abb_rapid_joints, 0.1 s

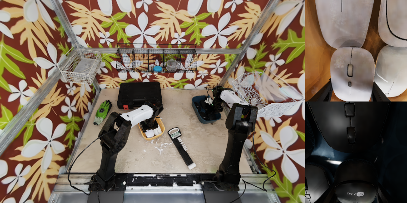R joints -11 135 113 -67 4 -20, 446 -398 32, -2 -7 -100, 15 -99 7, 60. L joints -37 119 88 -64 -3 -63, 301 90 46, -3 10 -99, 41 -90 -10, 55. Camera -46 63 795, 63 0 -78, 0 -100 0
T_ROB_R: MoveAbsJ [-10.9,135.0,112.5,-67.2,4.0,-19.7], vmax, fine, tool0;
T_ROB_R: g_MoveTo 59.9;
T_ROB_L: MoveAbsJ [-37.2,118.8,88.4,-64.1,-3.0,-62.5], vmax, fine, tool0;
T_ROB_L: g_MoveTo 55.5;

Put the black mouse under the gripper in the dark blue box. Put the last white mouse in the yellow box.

T_ROB_R: MoveAbsJ [-10.8,133.6,111.5,-66.4,3.5,-20.5], vmax, fine, tool0;
T_ROB_R: g_MoveTo 54.3;
T_ROB_L: MoveAbsJ [-37.8,118.8,86.8,-64.0,-2.8,-63.4], vmax, fine, tool0;
T_ROB_L: g_MoveTo 50.4;
